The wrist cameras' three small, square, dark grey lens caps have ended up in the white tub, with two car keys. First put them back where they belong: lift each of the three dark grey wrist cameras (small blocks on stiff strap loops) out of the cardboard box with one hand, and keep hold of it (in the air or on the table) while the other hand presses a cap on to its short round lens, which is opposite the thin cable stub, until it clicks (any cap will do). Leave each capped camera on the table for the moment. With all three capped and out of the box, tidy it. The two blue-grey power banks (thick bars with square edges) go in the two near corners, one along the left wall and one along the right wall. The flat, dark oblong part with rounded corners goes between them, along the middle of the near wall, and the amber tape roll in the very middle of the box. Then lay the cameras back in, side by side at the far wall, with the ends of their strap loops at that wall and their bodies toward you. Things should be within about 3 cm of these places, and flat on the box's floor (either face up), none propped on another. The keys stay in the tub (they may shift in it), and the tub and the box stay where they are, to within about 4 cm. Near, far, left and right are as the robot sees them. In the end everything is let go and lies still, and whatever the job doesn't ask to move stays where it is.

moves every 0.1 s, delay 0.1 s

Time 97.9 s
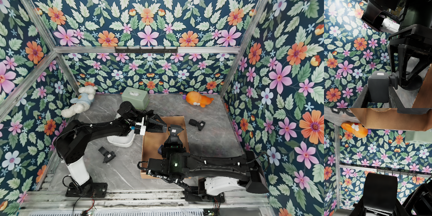C550 R514659337510524596401509508035 L504646342588493452482588455030

hold
hold
hold
hold
hold
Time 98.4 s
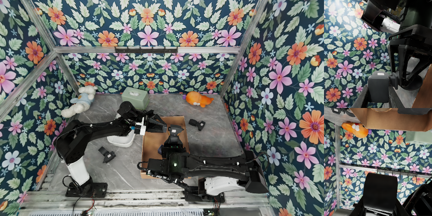C550 R514659337510524596401509508035 L504646342588493452482587455030

hold
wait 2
L502504502501495502490
L503506503502491503490
L502505502502492503490
L501499500502494501490
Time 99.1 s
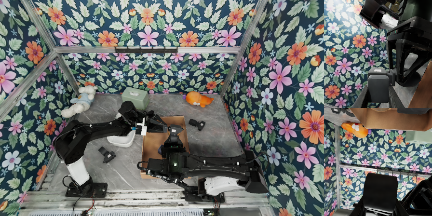C550 R514659337510525596401509508035 L505648342589495455482587454030

L501499500502496500490
L500499499501497500490
hold
hold
L500498500
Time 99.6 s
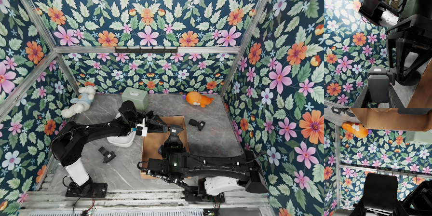C550 R515659337510525596401510508035 L505649342590496458482587455030

L500498500
hold
hold
hold
hold
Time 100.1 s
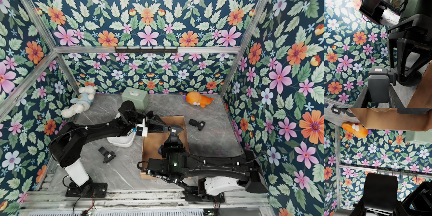C550 R514659337510525596401509508035 L505648342591496459483587454030

L501499499500501499490
L501498499500501498490
L502498499
L503500499
L505501499
L506502500
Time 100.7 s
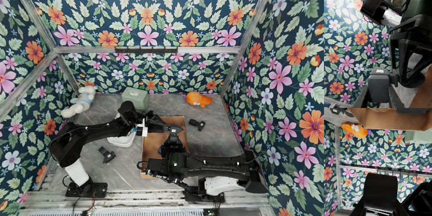C550 R514659337510525596401508508035 L505647342591495460485588455030

L507503500
L508502500
L507501500
L506501500
L504501500500503500490
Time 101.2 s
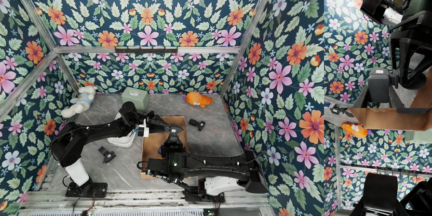C550 R514659337510525596401508508035 L506648342592495461485588454030

L504501500501503500490
L504501500501503500490
L504501500501503500490
L503501500
L503500500
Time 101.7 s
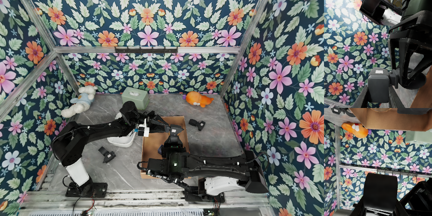C550 R514659337510525596401509508035 L507648342591495459484588455030

L502500500
hold
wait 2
R491499499501498503490 L506505502497498502490
R483497498501496506490 L511510504495496503490
R475495497502495508490 L516515505492493505490
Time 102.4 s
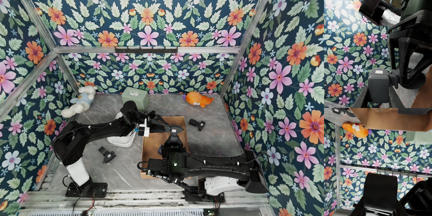C550 R515659337510525596401509508035 L507648342591495458484588456030

R468494496502493509490 L520521507490491507490
R461493494502492511490 L524528509488489509490
R454490493502490513490 L527533509486488511490
R456490493502490513490 L525533506487490510490
R456490493502491513490 L525533505487490510490
